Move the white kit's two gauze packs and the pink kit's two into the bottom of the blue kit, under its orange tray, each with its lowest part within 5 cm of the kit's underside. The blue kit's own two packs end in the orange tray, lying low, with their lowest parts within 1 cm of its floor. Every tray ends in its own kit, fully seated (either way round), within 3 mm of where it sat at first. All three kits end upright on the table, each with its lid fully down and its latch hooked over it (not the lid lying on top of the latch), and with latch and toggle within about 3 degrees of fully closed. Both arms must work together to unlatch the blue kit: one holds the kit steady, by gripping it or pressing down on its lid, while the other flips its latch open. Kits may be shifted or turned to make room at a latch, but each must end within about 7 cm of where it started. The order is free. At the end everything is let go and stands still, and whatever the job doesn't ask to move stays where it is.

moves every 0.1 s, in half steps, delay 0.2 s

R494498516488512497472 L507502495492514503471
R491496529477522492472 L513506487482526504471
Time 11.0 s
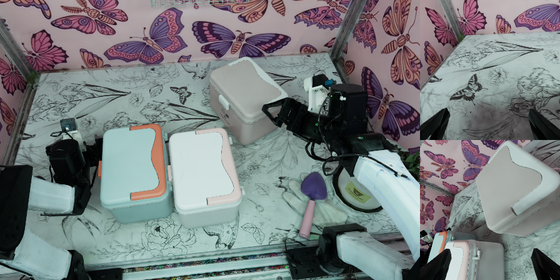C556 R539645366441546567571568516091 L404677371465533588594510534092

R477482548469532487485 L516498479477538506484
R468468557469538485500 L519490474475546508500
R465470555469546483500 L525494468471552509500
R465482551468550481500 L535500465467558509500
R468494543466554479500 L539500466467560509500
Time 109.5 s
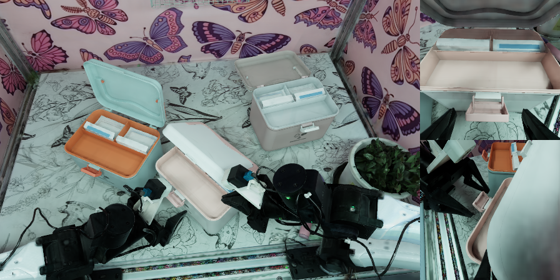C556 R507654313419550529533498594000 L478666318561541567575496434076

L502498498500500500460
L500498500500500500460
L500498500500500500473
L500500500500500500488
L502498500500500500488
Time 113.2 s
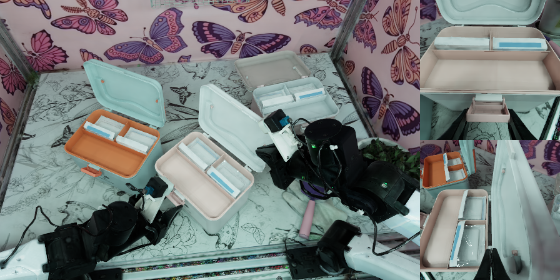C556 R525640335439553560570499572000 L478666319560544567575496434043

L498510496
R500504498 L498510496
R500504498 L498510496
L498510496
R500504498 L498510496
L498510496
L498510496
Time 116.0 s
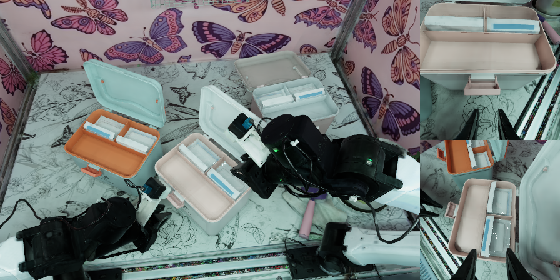C556 R512636325445572543561500579032 L474665312556561555574492434021

R455526534482510478500 L482428565502452478500
R454524540482510478500 L482430563502454478500
R458524544480512480500 L482430561504454478500
R453522546480510480500 L482428563504454478500
R453526546482510482500 L482428565504452478500
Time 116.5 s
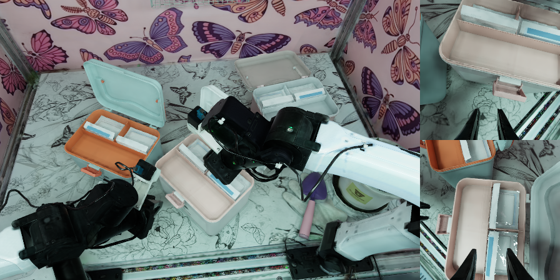C556 R498643333460584536564497577032 L468663317543570557587485452020

R455526546481508484500 L480430566502450480500
R469522535485508489500 L484434561506454480500
R486514517489506491500 L482434563504452482500
R504510498493504493500 L478434566502448482500
R509504491494502495500 L473432574500442484500
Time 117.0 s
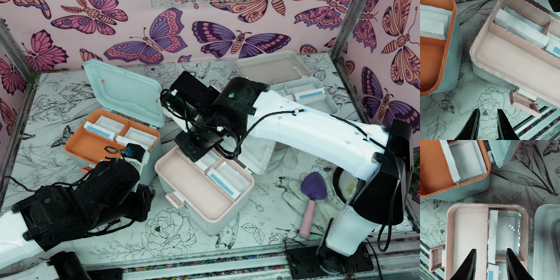C556 R487646344470590531567497574032 L464660322532577555594479474020

R509504493 L471434574500442484500
R507502493 L471442570497442488500
R507502495 L469446567497442488500
R505502494 L469446567497442490500
R502500496 L467450569497442490500
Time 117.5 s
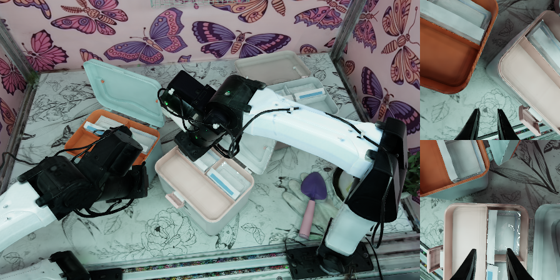C556 R487647344472591530567497574032 L459657329518586547597477506020

L465454569497442494500
L465456567499444494500
L465458567498444496500
L464460565498444498500
L463462567496444500500
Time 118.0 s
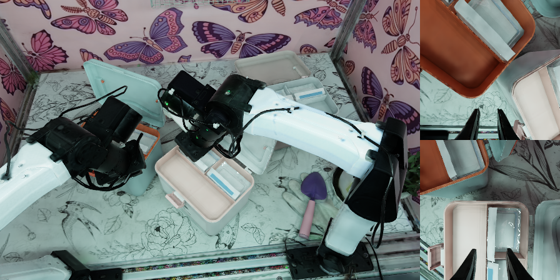C556 R488647343472592529568497573032 L453655336508594533590479539020

L462466565496446500500
L460468564496446502500
L458472562496446502500
L456474562494448503500
L454478560491448505500
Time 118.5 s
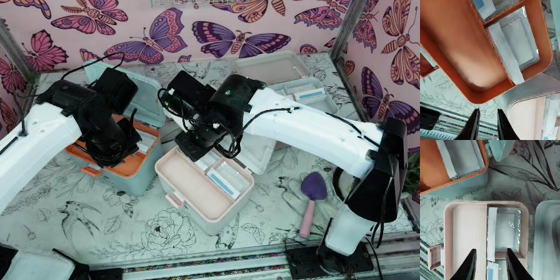C556 R488647343472592529568498573032 L448653343502598517573487567020

L454480558491448505500
L455482554493452507500
L462484545499464508500
L464486543505472511500
L468488543509478511500
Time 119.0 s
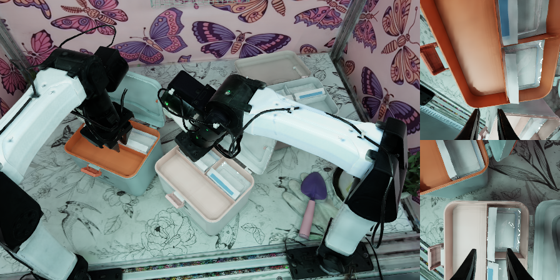C556 R488647343472592529568498573032 L443652349502600500551499586020

L467488549513482511500
L467490553515484513500
L465490553515484513500
L465490553517484514500
L465490551517486514500
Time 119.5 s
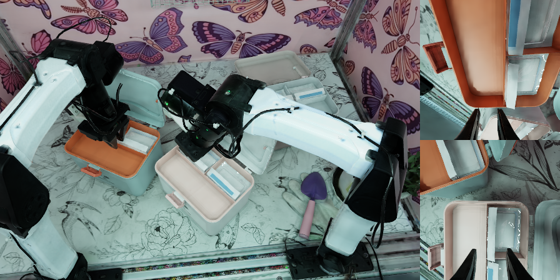C556 R488647343472592529568498573032 L441652351504600493542505591020

L470490545517488514500
L472490544519492514500
L472492540519494516500
L472492538519494516500
L472492540519494516500
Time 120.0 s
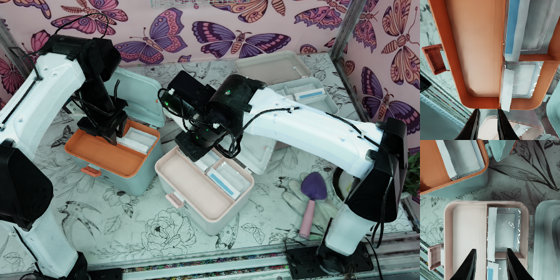C556 R488647343472592529568498573032 L440652353504600492538506592020

L472492540519494516500
L472492538519496516500
L475496532515496513500
L480498522511498513500
L485498515507500509500
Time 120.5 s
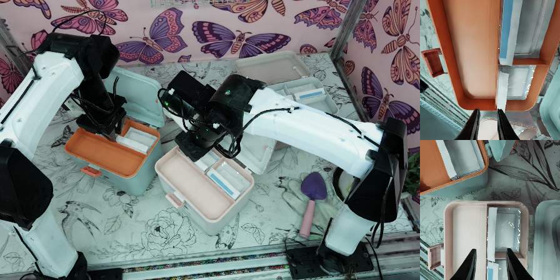C556 R488647343472592529568498573032 L439651355503600496536503593020

L491500507503500506500
L496500502
hold
hold
hold
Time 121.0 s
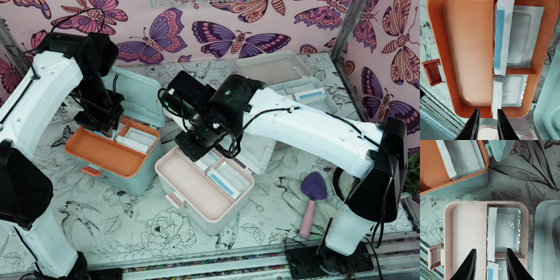C556 R488647343472592529568498573032 L436650358498600501535500594020

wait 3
R497524508502502504500 L508522501
R494546516503502506500 L514544501502500498500
R499562512 L514558499
R505558511 L514556497
R503540508504500504500 L512538501504500498500
